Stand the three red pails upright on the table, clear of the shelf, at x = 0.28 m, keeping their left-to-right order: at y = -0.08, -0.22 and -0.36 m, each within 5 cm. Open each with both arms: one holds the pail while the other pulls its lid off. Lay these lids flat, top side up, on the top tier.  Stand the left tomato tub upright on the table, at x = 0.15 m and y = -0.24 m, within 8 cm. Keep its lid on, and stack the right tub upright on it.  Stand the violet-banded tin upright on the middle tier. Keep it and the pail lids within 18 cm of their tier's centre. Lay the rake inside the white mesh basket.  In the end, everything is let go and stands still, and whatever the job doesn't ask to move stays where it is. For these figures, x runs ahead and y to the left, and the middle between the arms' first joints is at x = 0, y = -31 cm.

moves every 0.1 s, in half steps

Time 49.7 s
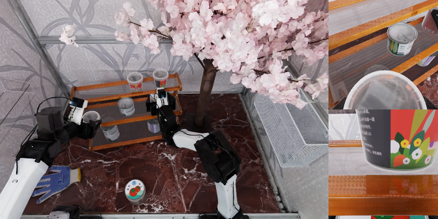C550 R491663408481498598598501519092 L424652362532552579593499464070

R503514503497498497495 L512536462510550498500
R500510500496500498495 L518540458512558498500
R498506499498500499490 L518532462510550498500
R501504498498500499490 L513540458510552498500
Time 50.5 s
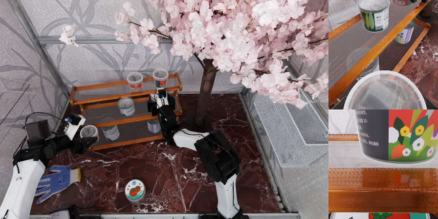C550 R491664409480500598598500520084 L420666354559550564573501432070

R501500498500500500495 L517550449502550494500
R501500498500500500505 L520560448501550492500
L530564445504554491500
L529554451502546490500
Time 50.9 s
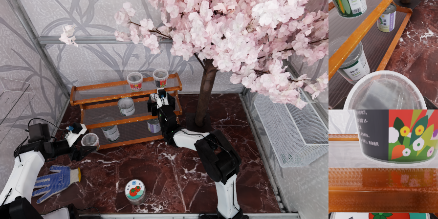C550 R491664409480500598598500520084 L420677350570552549557501418070

R501482498 L530562454500546489500
R501464498 L536560456503546488500
R501454498 L536556461502542486500
R501456498 L540560462502542486500
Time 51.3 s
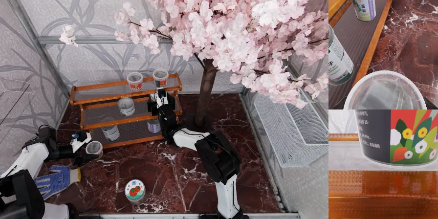C550 R491664409480501598598499520084 L421689348577553535540501408070

R502458496 L543558464502542486500
R502458496 L544558467500540485500
R502458496505500504500 L537536470500528485500
R502458496505500504500 L531524474500520485500
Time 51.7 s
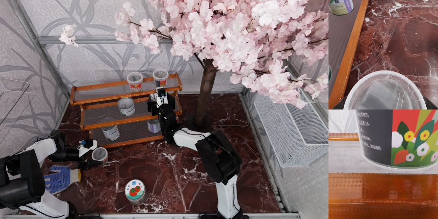C550 R491664409480503598598499520084 L425700346582553521523502403070

R502458496505500504500 L525520476500514485500
R502458496507500505500 L525526476495512485500
R501460498508500506500 L525524476494510484500
R500460500510500506500 L523516477493506486500
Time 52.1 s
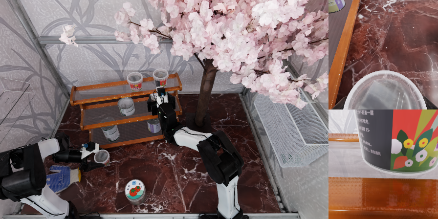C550 R491663408480504598598498520084 L426705346584552517517504402070

R500464500508500506500 L519510480493504486500
R500472500508500506500 L518508477493502486500
R500482500505500504500 L516508477491500485500
R500490500 L517508475491500485500
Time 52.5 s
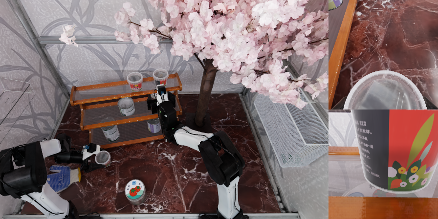C550 R491660408480502598598499520084 L426708346584552517516505401070

R500494500 L518508477489500485500
R500496500 L517504479491500485500
R500496500 L516504477490500487500
L515504476489500489500
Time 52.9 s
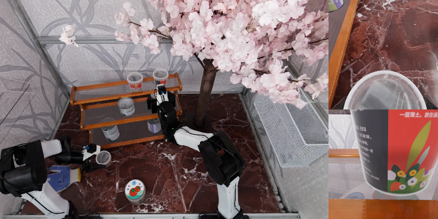C550 R491659408480501598598500520084 L427708346585550517517506402070

L513504475489500491500
L513504475487502490500
L513504475487502490500
L513504475488502493500
